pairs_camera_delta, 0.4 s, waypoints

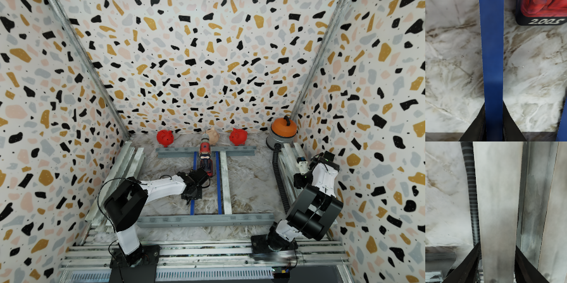R 436 215 837, 4 48 88, 100 -3 -3, 50. L -102 287 900, 0 46 89, 100 -2 1, 16. Camera 891, -1 -67 -74

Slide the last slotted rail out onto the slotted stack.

R: position x=-2 y=-45 z=-52 rotation rx=+1.3 ry=+2.1 rz=-0.1 grip=-1 | L: position x=-2 y=+2 z=+0 rotation rx=+0.0 ry=+0.3 rz=+0.4 grip=-16
